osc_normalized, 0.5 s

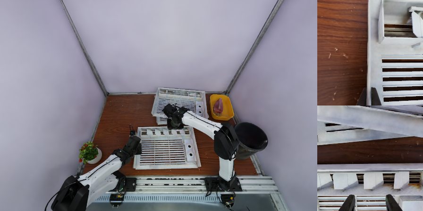R 334 -37 106, 28 1 -96, 3 -100 0, 42. L 222 220 41, 58 -7 -81, 1 -100 9, 5. Camera -112 53 891, 63 2 -78, 0 -100 -2

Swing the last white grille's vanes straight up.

[-0.003, -0.001, -0.321, -0.010, 0.022, 0.004, 0.11, 0.000, 0.000, 0.000, 0.000, 0.000, 0.000, 1.00]
